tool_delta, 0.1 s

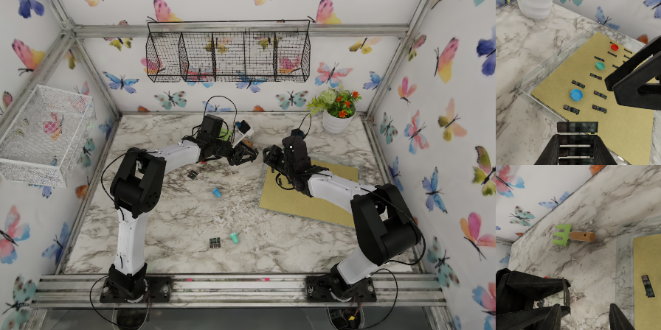R 77 733 549, -39 53 75, 76 65 -7, 41. L 11 760 569, 88 46 14, 28 -27 -92, 31. Camera 878, 0 82 57, 100 0 0

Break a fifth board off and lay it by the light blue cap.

R517448477512504462505 L500500500500500500489
